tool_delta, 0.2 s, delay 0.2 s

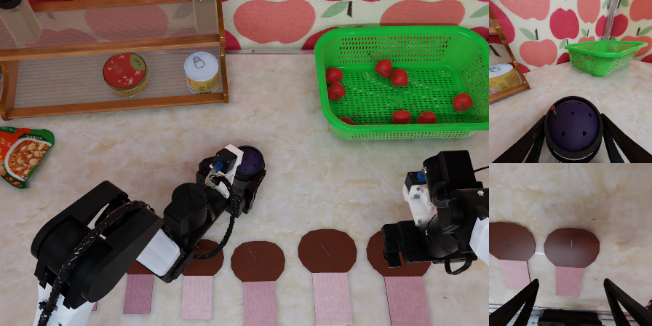R 290 767 243, -1 99 10, 100 0 8, 92. L -2 795 425, 57 15 81, 82 0 -58, 73. Camera 848, 0 88 48, 100 0 0

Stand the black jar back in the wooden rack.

R513500498500510500502 L506500499500500500487
